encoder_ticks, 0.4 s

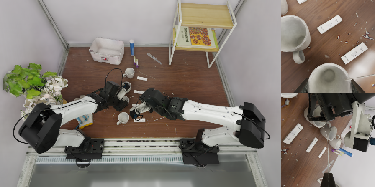R joints 65 75 48 -15 22 -80, 217 -2 171, 63 45 -63, 42 49 77, 1. L joints -36 77 33 -12 5 9, 247 109 63, 39 -41 -82, -72 -69 0, 62. Camera -150 15 874, 48 -1 -88, -1 -100 1
2783,2899,2595,1880,2299,1136,1,1642,2919,2425,1906,2110,2148,62

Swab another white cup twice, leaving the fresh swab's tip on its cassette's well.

2614,2814,2504,1980,2041,1247,0,1642,2919,2425,1906,2110,2148,57
